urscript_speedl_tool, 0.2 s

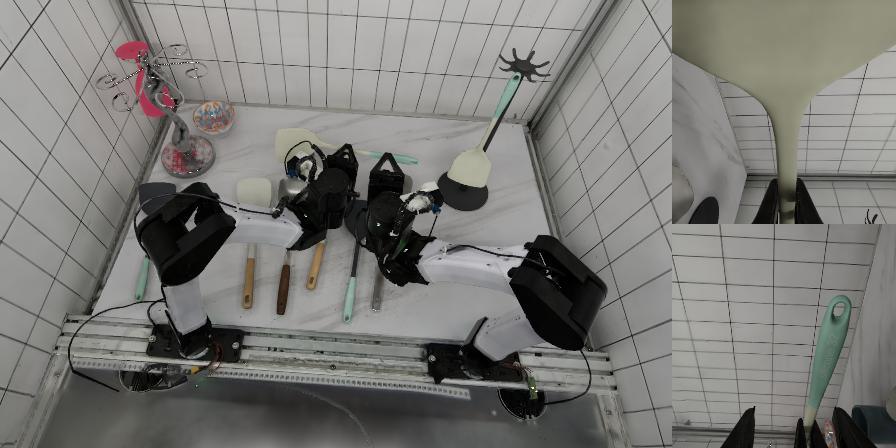R 122 625 516, 13 0 99, 5 100 -1, 49. L 42 650 579, 21 4 98, 3 -100 3, 10. Camera 867, 2 86 51, 100 -3 0

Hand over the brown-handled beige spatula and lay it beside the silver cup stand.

speedl(in_tool([0.115, -0.056, -0.026, -0.05, 0.10, -0.68]), a=5) # right
rq_move(119) # right
speedl(in_tool([0.134, -0.045, 0.035, 0.35, -0.27, 0.29]), a=5) # left
rq_move(255) # left
